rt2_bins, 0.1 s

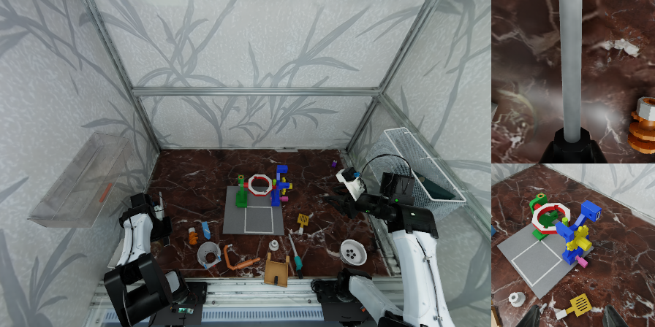R 242 -237 303, 61 57 -55, 67 -74 -2, 50. L 197 384 81, 15 -2 -99, 34 -94 7, 22. Camera -111 61 894, 64 -1 -77, -1 -100 0

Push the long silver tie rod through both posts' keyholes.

0 128 130 130 131 133 128 119 129 122 136 129 121 117 255
